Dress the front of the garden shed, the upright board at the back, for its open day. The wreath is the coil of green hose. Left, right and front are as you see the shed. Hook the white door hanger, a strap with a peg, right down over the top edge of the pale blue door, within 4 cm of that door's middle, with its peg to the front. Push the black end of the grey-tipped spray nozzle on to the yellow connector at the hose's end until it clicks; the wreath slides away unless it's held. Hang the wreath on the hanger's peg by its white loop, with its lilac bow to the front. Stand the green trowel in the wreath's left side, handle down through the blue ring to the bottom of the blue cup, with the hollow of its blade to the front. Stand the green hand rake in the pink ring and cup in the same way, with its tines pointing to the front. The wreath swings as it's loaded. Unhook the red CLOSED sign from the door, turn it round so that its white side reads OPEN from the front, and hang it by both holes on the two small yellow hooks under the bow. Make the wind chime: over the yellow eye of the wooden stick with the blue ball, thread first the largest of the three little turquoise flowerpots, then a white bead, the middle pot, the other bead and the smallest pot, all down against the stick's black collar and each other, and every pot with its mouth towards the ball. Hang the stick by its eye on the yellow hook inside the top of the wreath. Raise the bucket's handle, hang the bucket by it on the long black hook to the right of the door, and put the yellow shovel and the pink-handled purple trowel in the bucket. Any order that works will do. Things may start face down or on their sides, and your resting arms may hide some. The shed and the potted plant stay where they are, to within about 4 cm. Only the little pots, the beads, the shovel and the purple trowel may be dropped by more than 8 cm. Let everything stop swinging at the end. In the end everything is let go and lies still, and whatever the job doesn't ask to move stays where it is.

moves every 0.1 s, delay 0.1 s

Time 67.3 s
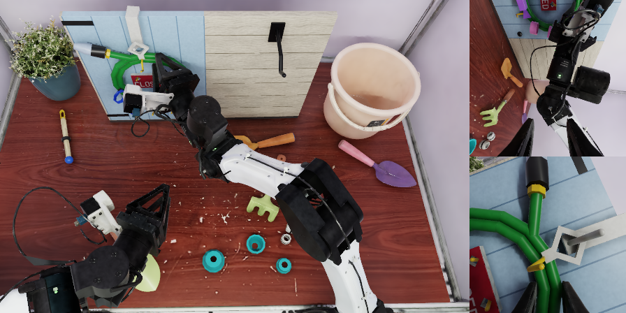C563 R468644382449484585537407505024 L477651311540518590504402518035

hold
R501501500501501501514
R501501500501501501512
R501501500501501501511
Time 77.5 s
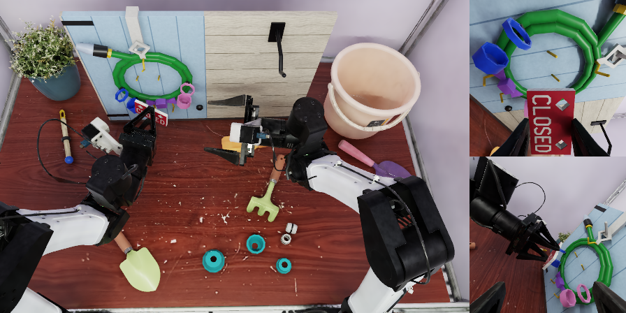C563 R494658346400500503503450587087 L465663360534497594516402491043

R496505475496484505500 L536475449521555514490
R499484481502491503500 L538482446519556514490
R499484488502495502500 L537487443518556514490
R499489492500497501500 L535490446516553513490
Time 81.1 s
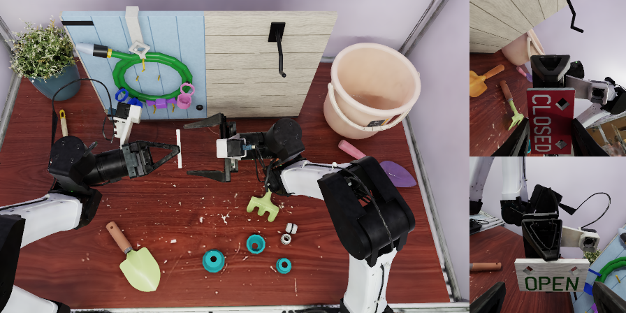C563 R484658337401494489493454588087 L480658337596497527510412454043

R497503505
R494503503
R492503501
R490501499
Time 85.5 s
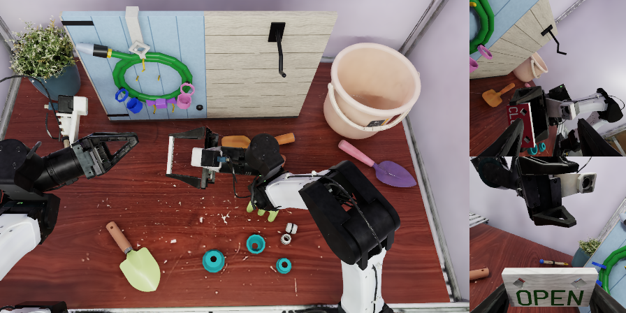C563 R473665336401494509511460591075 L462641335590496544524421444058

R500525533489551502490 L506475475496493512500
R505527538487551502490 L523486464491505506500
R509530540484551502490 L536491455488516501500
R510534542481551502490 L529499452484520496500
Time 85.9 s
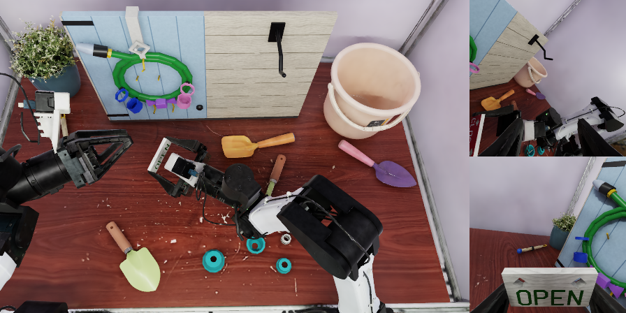C563 R468674342417498555553470579075 L466626323590501544530426440058

R509533544480551502490 L520500451483520492500
R507531547481551503490 L502505452483514490500
R507534547480550502490 L491513452483510490500
R509535547481547501490 L491511467487507493500
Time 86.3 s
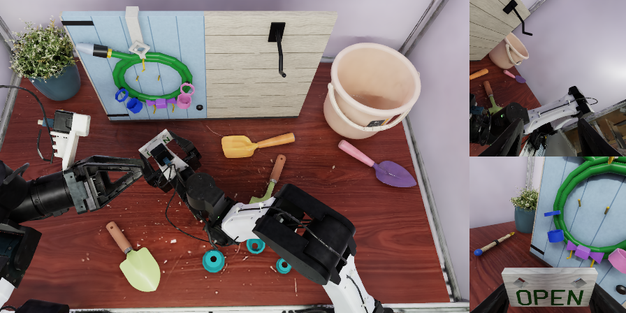C563 R464678354450507586585484551075 L470628308595498530515415449058

R511535544482544500490 L495504483492505496500
R516533542484539499490 L500500494496504498500
R519531540486535497490 L500503499496502499500
R520530525489524496490 L499504500497501500500
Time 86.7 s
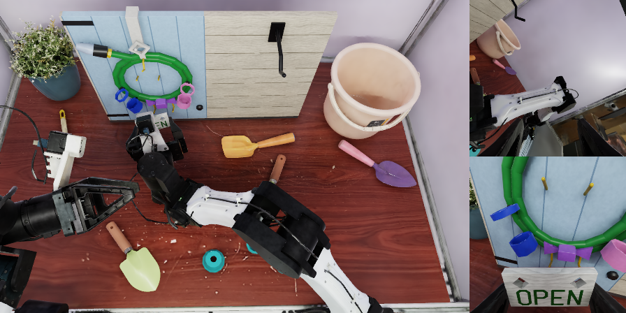C563 R462681368485518597598492517075 L468627303596496527510413451058

R518528512492515496490 L499505501
R518526504494509496490 L500505501
R513520504496506497490 L500504501
R509515504498504499490 L500503501
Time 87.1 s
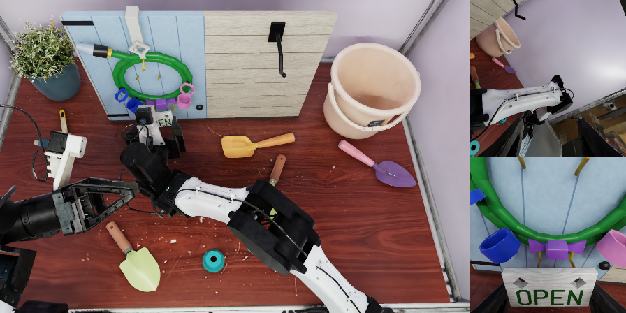C563 R465685370496525597599488507075 L468628303596496527510413452058

R507512505499503500490
R506509505
R504505504
R502500502
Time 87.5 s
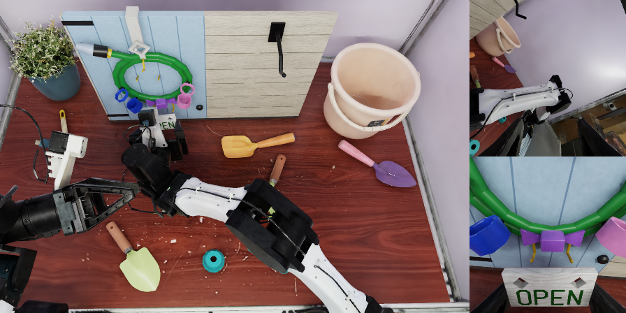C563 R466689371499526597599488505075 L468628303596496526509412453058

R499498500
R498498500
R498498500
R498498499
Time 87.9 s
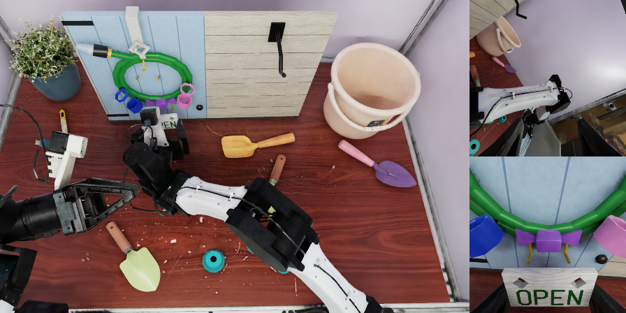C563 R467688371499526597599488504075 L468628303596496526510412453058

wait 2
R499502505
R499505511
R499507514500499501490
R500508515
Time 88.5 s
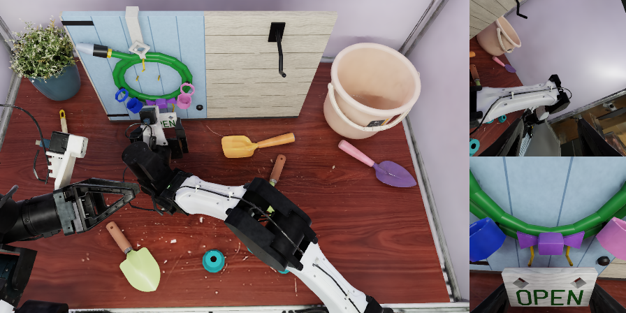C563 R466689373499525597599489503075 L468628303596496526510412453058

R501505510
R498502505
R497500502
R496499501
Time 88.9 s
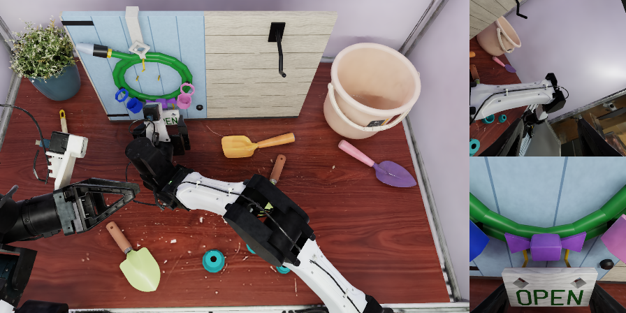C563 R467691375500526597599489503075 L468628303596496526510412453058

R496501505
R496503508502498501490
R498505511504498500490
R500507512504498500490
R501506510503498499490
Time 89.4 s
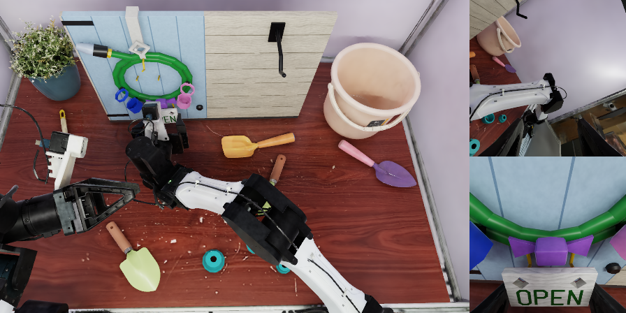C563 R466692377499523597599490504075 L468628303596496526510412453058

R499502510506498500490
R499501509508498500490
R498501508509498500490
R499501508508498500490
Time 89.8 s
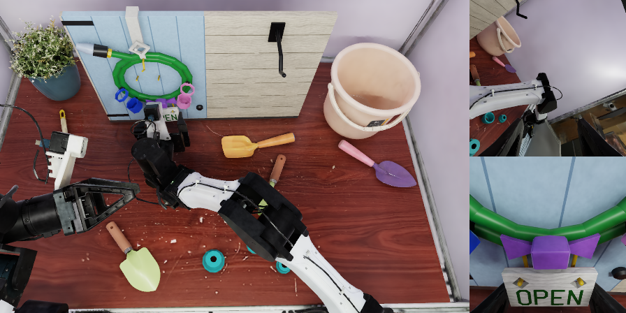C563 R466693380498517598599490504075 L468628303596496526510412453058

R500500508508498500490
R501500506505498499490
R501499504504498499490
R500498502
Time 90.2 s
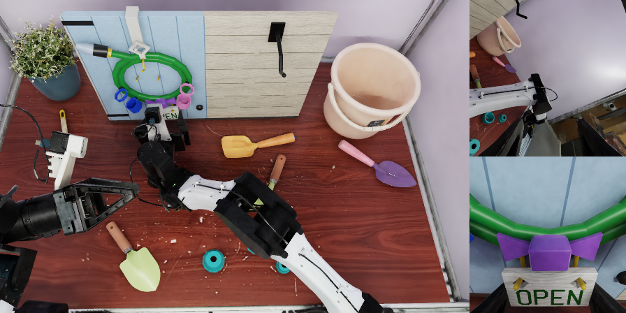C563 R466694381497512599599490504075 L468628303596496526510412453058

hold
R500502501
R500503501
R500503501
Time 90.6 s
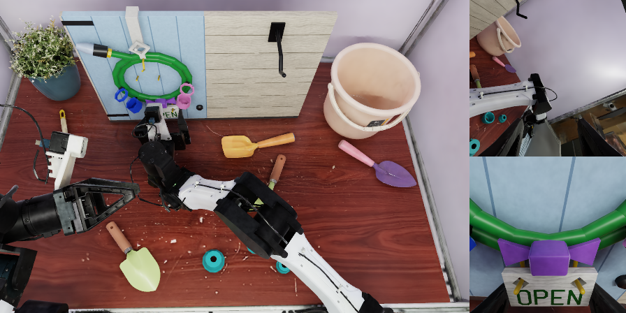C563 R466693382497510599599490504075 L468628303596496526510412453058

R501503501
R501503500
R501502500
R501502500
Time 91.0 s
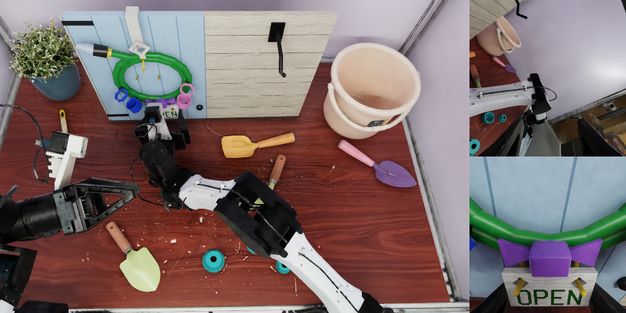C563 R466693382496510599599490505075 L468628303596496526510412453058

R501502500
R501502500
R501502500499500500514
R500502499499500500514
R500501499499501500513
hold
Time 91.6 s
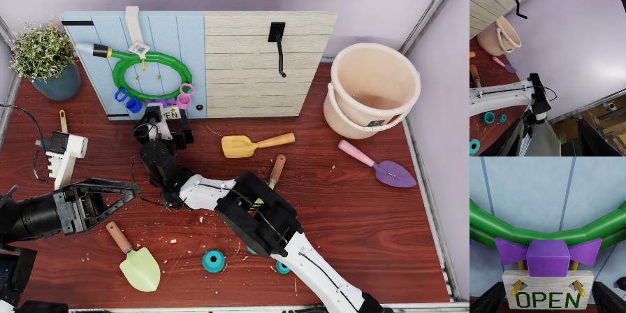C563 R466693382496510599599489505087 L468628303596496526510412453058

hold
hold
hold
hold
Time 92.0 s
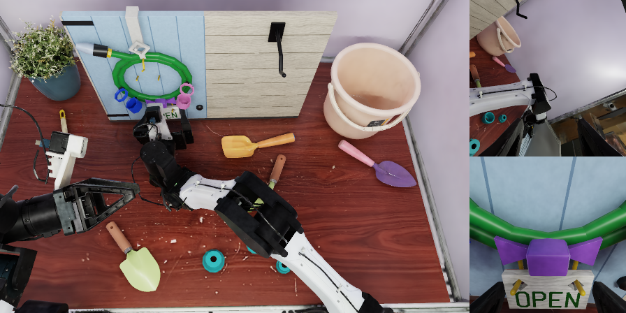C563 R466693382496511599599489505087 L468628303596496526510412453058

R498495487
R497490476500499501500
R501485468
R498469463501500504500
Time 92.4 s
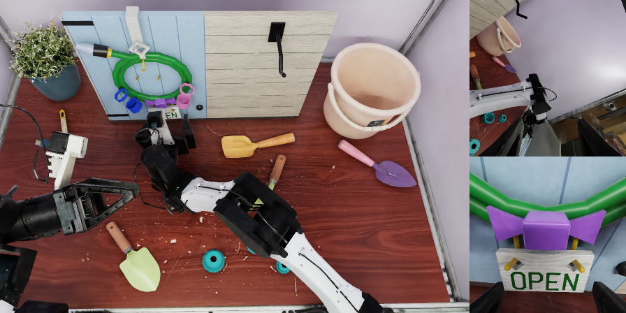C563 R469702377497517599598483506087 L468628303596496526510412453058

R504454464493502510493
R513452466484504513493
R537461468472508513487
R555476468464511512491
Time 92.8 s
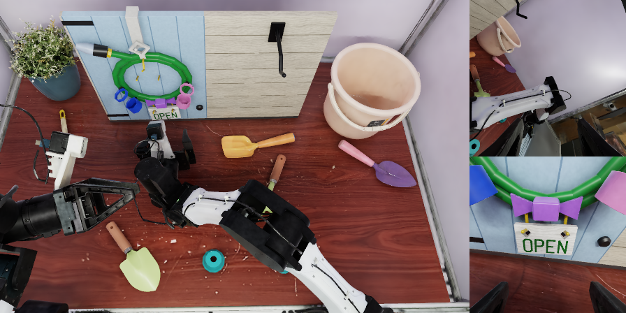C563 R471692366496529596599491507077 L468628303596496526510412453058

R569496463457512510486
R581510461453514507490
R585519457450514506485
R583518452449514506490
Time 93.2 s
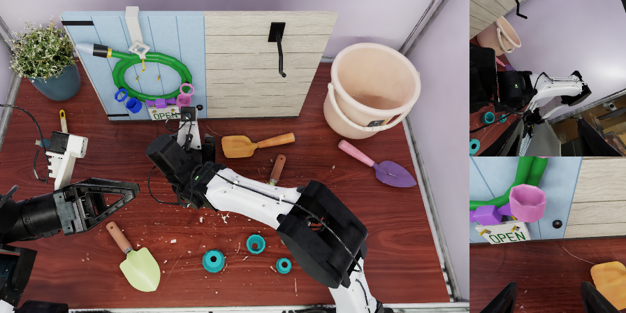C563 R491688359502564577600503495058 L468628303596496526510412453058

R578515449449513508485
R573511447450512509490
R568507447451512510490
R563504447452512511495
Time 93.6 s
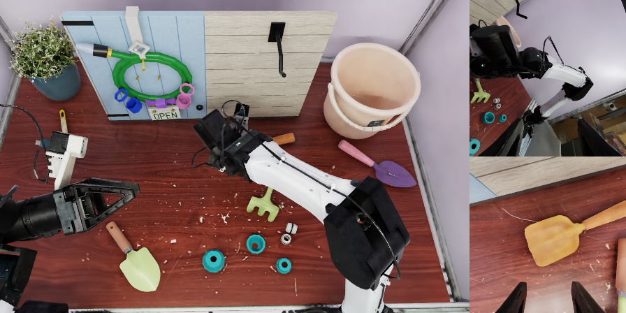C563 R517694349506593537597503477042 L468628303596496526510412453058

R554499449456511512500
R548494451459511511500
R528491461472506508500
R510490471483500506500
